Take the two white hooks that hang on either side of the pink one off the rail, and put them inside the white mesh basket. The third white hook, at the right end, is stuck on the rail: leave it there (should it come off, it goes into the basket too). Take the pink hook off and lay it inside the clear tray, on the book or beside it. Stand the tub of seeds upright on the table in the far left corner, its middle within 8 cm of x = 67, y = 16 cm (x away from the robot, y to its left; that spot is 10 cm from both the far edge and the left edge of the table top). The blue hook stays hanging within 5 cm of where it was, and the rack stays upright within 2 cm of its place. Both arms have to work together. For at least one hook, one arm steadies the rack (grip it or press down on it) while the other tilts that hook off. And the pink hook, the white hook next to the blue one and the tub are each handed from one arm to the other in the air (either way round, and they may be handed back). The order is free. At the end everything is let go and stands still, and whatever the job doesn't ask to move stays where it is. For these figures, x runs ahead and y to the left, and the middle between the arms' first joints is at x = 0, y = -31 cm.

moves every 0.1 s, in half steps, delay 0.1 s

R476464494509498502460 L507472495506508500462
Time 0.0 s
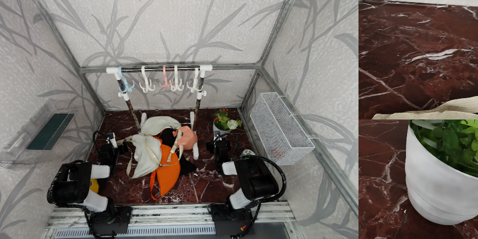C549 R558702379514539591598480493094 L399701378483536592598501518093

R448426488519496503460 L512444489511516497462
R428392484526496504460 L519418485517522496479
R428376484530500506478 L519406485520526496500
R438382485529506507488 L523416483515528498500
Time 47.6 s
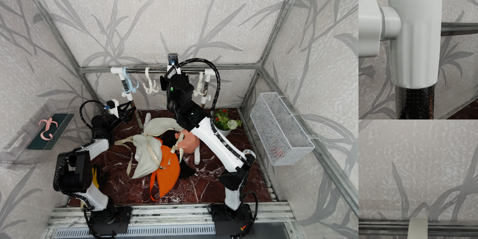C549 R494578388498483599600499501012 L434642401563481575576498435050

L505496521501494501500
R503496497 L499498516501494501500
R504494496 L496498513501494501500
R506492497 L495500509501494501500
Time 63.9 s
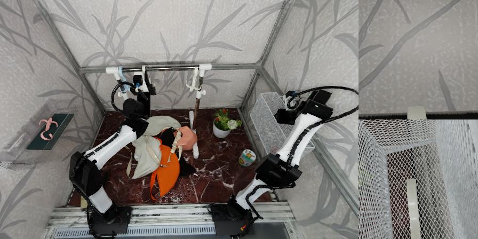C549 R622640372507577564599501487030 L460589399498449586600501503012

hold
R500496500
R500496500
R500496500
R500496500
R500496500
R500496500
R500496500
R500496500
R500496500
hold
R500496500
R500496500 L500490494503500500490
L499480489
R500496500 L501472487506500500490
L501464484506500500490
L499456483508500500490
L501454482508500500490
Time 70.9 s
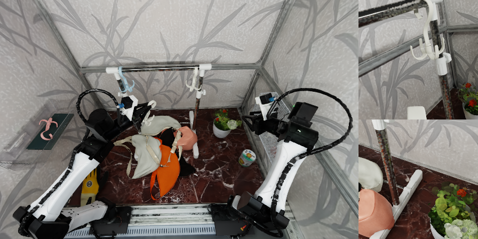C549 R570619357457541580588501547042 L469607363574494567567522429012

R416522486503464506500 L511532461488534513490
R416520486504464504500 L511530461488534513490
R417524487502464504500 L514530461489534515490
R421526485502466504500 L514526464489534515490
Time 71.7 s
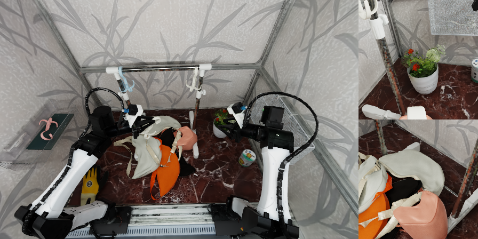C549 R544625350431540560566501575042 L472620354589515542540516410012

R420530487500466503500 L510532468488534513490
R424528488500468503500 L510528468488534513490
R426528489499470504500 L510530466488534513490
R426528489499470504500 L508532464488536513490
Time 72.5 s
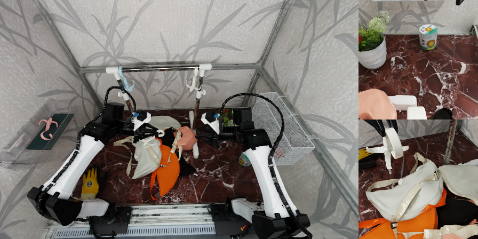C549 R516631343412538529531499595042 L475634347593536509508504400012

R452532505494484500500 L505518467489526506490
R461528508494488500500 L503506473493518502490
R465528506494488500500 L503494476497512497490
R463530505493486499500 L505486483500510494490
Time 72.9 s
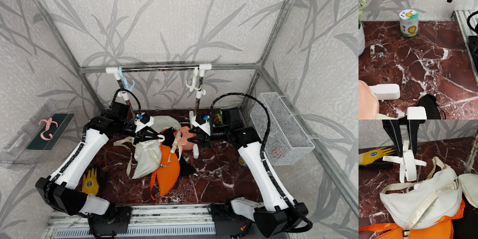C549 R508634341409538518519499598042 L475639344591542498499498400012

R468532506493490499500 L506484487500508494490
R473528506493490499500 L505482488500508494490
R476522503494492500500 L504484493500506494490
R479524505494492500500 L503492497
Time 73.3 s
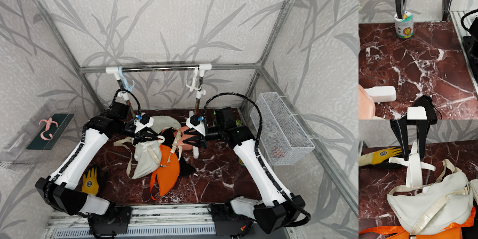C549 R503636340408538512513500599042 L476638343591541496496499400012

R478522504494492500500
R478522504494492500500
R480522504494494500500
R486520506494496500500
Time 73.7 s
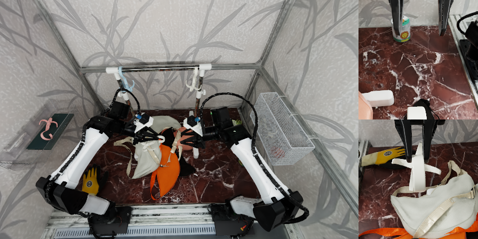C549 R500637340408538509509500600042 L476637342592539494494498400012

R492518506494498500500
R495520506493498499500
R495520506493498499500
R495520506493498499500
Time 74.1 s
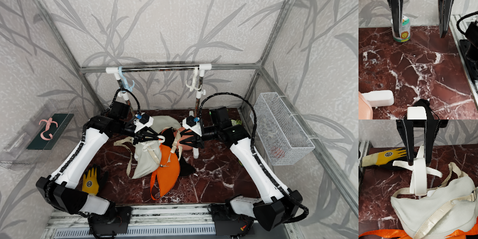C549 R500637340408538508508499600042 L476637342592539494494498400012

R496518504493498499500
R497512500
R499504499
hold
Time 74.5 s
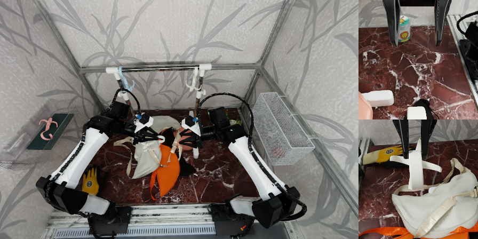C549 R499639341408539507508502600042 L476637342592539494494498400012

hold
hold
hold
hold
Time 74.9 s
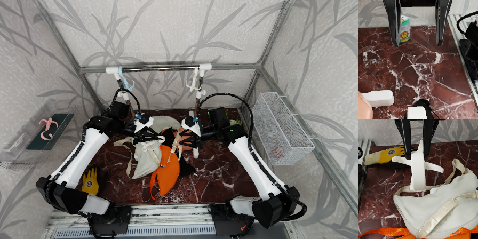C549 R499639341408538506507502600042 L476637342592539494494498400012

R469500502503498500500
R443500503506496500500
R442500507507496498500
R450502519507502498500
R459498525508506497500
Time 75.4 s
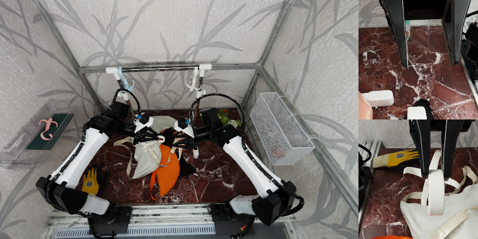C549 R491640338408538500501501600042 L476637342592539494494498400012

R459492522510506498500
R473488518508508500500
R478486521510508501500
R480486519510508501500
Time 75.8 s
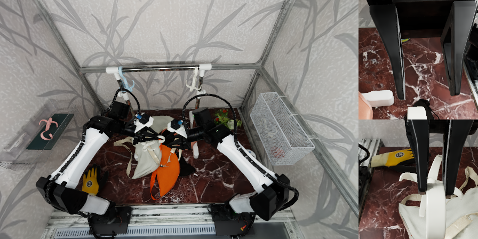C549 R485642339408539499500501600042 L476637342592539494494498400012

R480488517507508501500
R482490516507508501500
R485490516507508501500
R485494516506508500500
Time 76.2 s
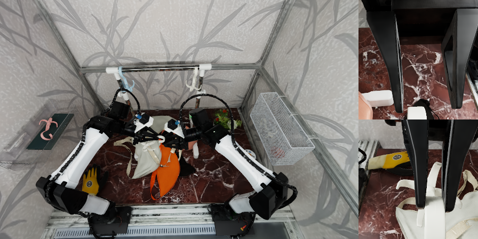C549 R482642339408539500500499600042 L476637342592539494494498400012

R482498516504508498500
R484500518503508500500
R490496517503508500500
R497494516504508501500
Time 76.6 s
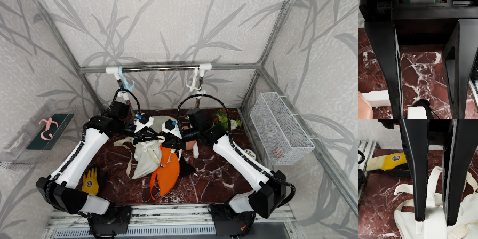C549 R480642340408539501500499600042 L476637342592539494494498400012

R498494514506506500500
R499494513504506498500
R501496511504506498500
R501496511504506498500
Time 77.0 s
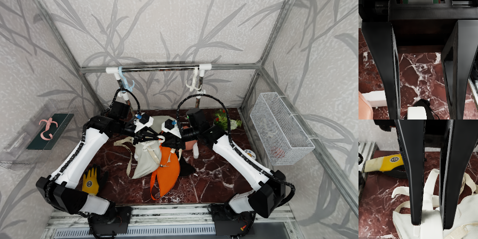C549 R479642340408539501501498600042 L476637342592539494494498400012

R499494510
R499494507
R499492504
R500492503
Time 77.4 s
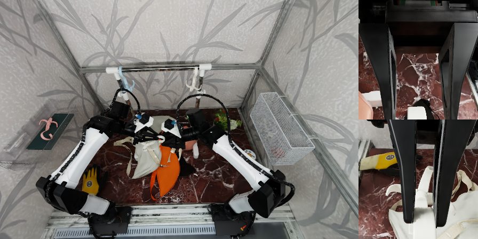C549 R479643341408540504503497600042 L476637342592539494494498400012

R499492501
R500496500
hold
hold
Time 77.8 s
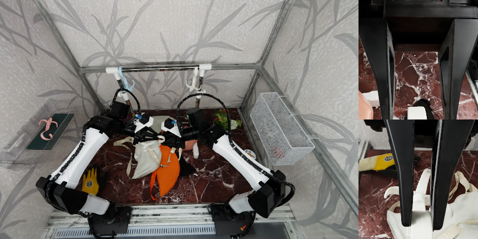C549 R479642342408540504503496600042 L476637342592539494495498400012

hold
R500500500499500501460
R500500500499500501460
R500500500499500501481
R498500496499498501489
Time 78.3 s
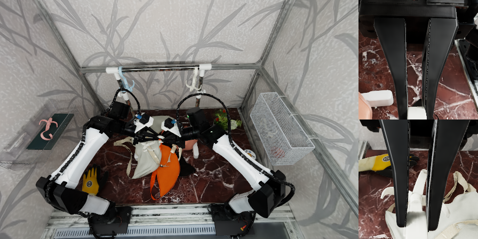C549 R479642342408539505504496600012 L476637342592539494494498400012

R500500497499498501489
R500500497499498501489
R498500496
R500500497
R500500497
R498500496
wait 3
R501500496
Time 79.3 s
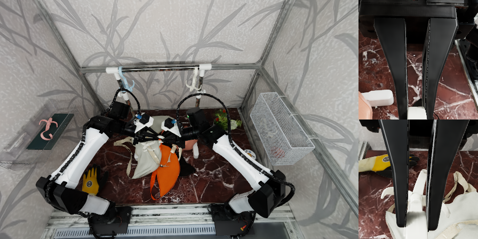C549 R479642342408539505504496600012 L476637342592539494494498400012

R501500496
R501500496
R501500496
R501500496
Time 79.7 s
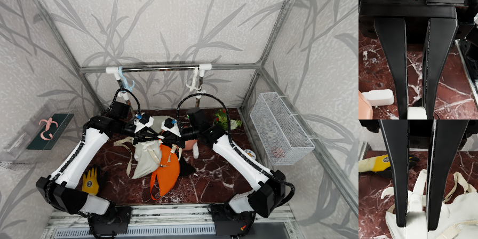C549 R479642342408539505504496600012 L476637342592540494495498400012

R501500496
R501500496 L500498500500500500540
R501500496 L501498499500500500540
L501500499500500500533
R503502506503504497490 L500500497499500501505
R503504508503506494490 L498502496
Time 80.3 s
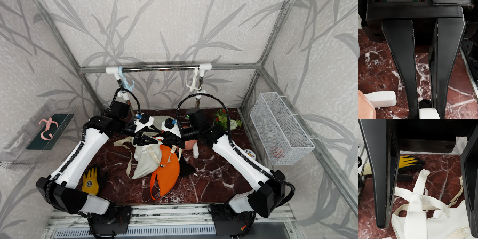C549 R479641341407537502501498600012 L476637343592539495495500400053

R503504508501506496490 L498502496
R503504508501506496490 L498502496
R502500507 L498502496
R502500504
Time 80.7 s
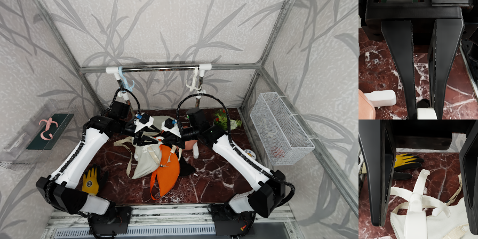C549 R479642341408539503502498600012 L476637343592540495495499400054

hold
R527496500 L482478499
R554494497 L466456502
R579486496501504501490 L458446502
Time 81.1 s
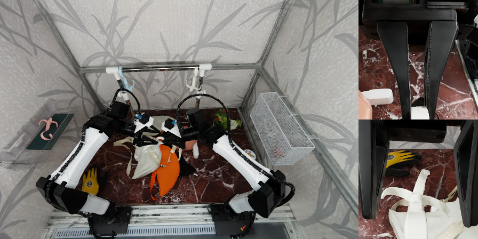C549 R481642342408540504504498600012 L475636342591540495495498400054

R593480495500506503490 L456454498
R573486488497504503490 L470474489494504497500
R566484490494508503490 L482488487491506498500
R565480497492514503490 L489496488493506496500
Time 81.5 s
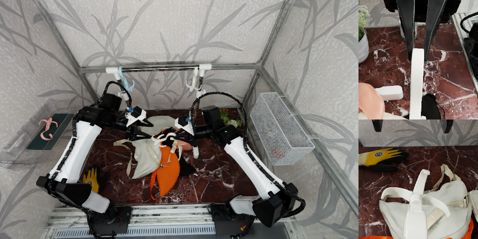C549 R494638343409539512511494599012 L469628344591542497496501400054

R572472504492520503490 L494494492494504495500
R578462506493524505490 L496494496495502493500
R577452505495524506490 L497494497498502493500
R575446503495524506490 L499492499498502493500
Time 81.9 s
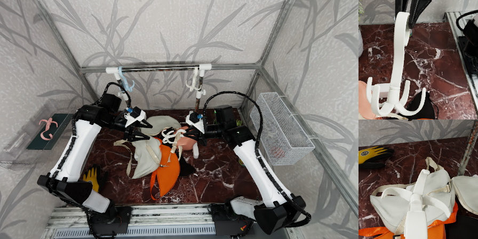C549 R506634345411539524524496597012 L469628343590542495495499400054

R550460499495516506490 L499492499498502493500
R548464498493516505490 L499494499498502493500
R555466502492518506490 L499498499500500494500
R571456508492526506490 L499502499
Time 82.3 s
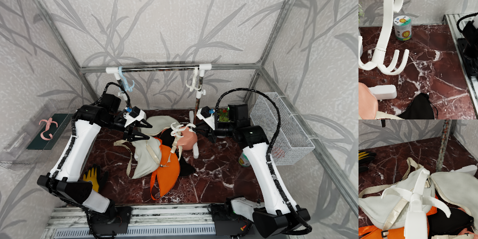C549 R515627347414538535536495593012 L468628343591541495495499400054

R551464503495518506490 L501506499
R547466499493516507490 L497522492506488497500
R555468502493518507490 L495540485511478497500
R571458508493524507490 L493550480515470498500
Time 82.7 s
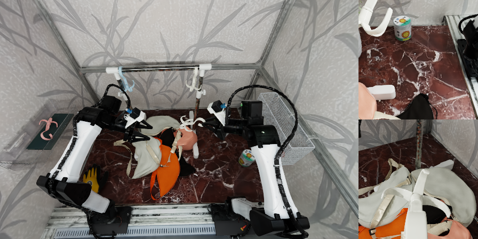C549 R525621349420537546549496587012 L468632342592540495497496400054

R575458509493528507490 L494538492524466497500
R573466509492526509490 L496540507527462497500
R573474509490524508490 L499546513524462500500
R574476511490526508490 L499548516524460500500
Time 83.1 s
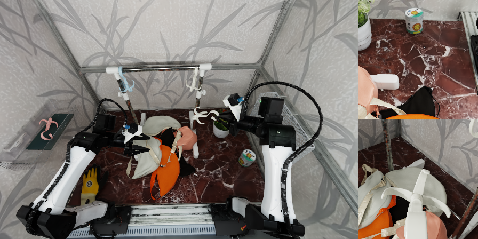C549 R539613351429535561564496577012 L466642335592539510510501401054

R577476510492526509490 L497544516525456499500
R573480506492524509490 L494542516524456497500
R575480506495524509490 L492540517524454497500
R575482506495524509490 L491538519525454496500
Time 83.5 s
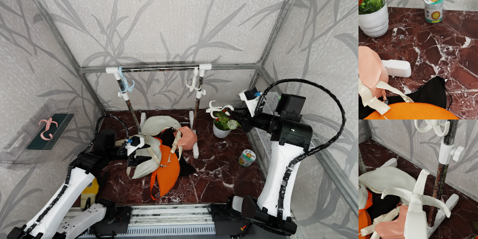C549 R552607353441536573577497564012 L466653332588539526525508403054

R575486506495524509490 L490538517524454495500
R577488505495526509490 L487538518524452495500
R580488505495526509490 L485536519525450493500
R578490503498526509490 L484532521525450493500
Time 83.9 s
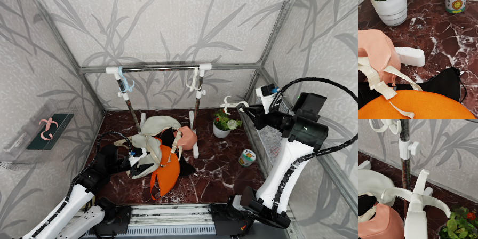C549 R566604354454536581587498550012 L465664329583538541538515409054

R581492506498526509490 L483512528520458493500
R582498504498528509490 L482486535517466491500
R584496506498528509490 L486470536514474491500
R588498504498530509490 L489476527511480491500
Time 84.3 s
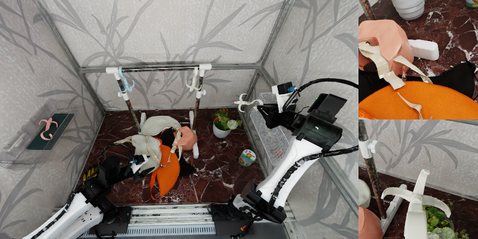C549 R579602354468536588594499534012 L465669328577535553549520415054

R595498505499532507490 L491480522510484492500
R595500505499532507490 L492482517510488492500
R599500507500534506490 L495486514508490494500
R601496508502534504490 L498490509504494496500
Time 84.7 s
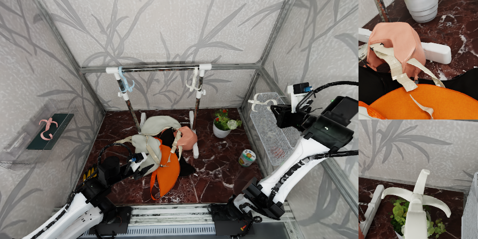C549 R592602353482536592598501518012 L463668331575533558554521419054

R598496508501532501490 L499494504
R577496508501524501490
R567496507501522501490
R560496506503520503490
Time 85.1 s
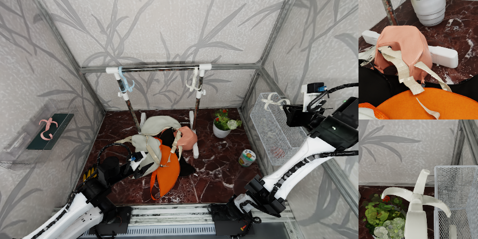C549 R604602353496537593600501504012 L463667332573530561557522421054

R558494504503520503490 L500504497
R557496506503518503490 L500504497
R551498506501514501490 L501504499
R547498505501512501490 L501504499
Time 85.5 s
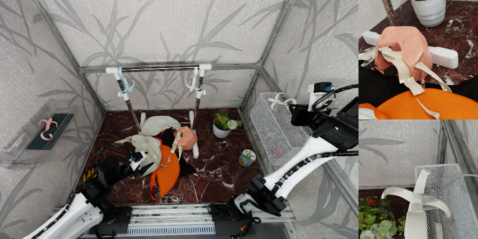C549 R609601353502536593600501497012 L463667332574530561557522421054

R543498504503512500490
R540498504503512500490
R540498504501510501490
R537502504502510504490
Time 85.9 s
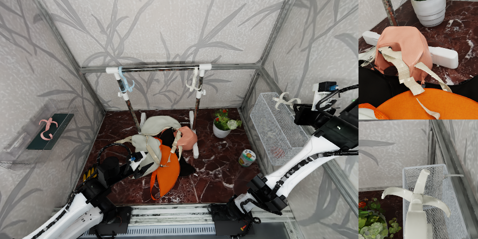C549 R613601353508536593600501492012 L463667332574530561557522421054

R534502504502508504490
R526504504502506504490
R523504505
R523504505
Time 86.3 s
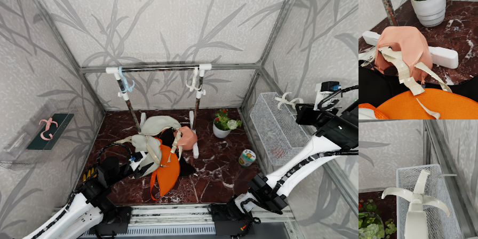C549 R615601353510536593599501489012 L463667332574530561557522421054

R522504506
R519506506
R512506505
R507504501
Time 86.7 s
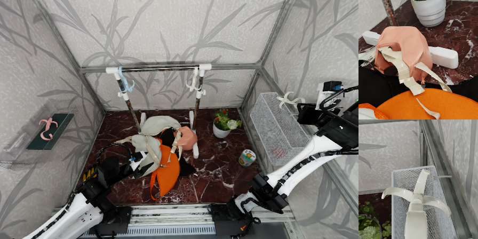C549 R617601354511535593599502488012 L463667332574530561557522421054

hold
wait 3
R498522509493498499490
R498542517486498501490
R500562524479500502490
